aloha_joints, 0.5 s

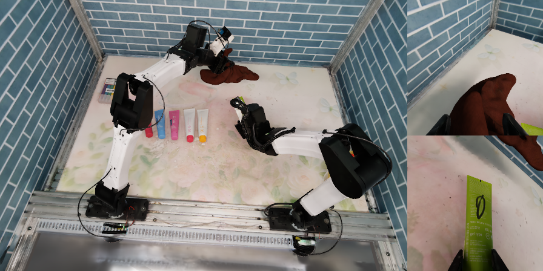R joints 36 90 37 13 26 -14, 356 -131 84, 81 6 -58, 39 -80 45, 27. L joints -25 133 116 -14 29 15, 545 -43 196, 47 -76 -44, -85 -53 1, 51. Camera -180 18 830, 51 2 -86, 6 -100 2
[-0.435, 2.314, 2.024, -0.239, 0.512, 0.263, 0.55, 0.632, 1.567, 0.650, 0.227, 0.456, -0.247, 0.29]

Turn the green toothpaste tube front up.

[-0.435, 2.314, 2.024, -0.239, 0.513, 0.263, 0.34, 0.620, 1.544, 0.670, 0.184, 0.427, -0.253, 0.11]
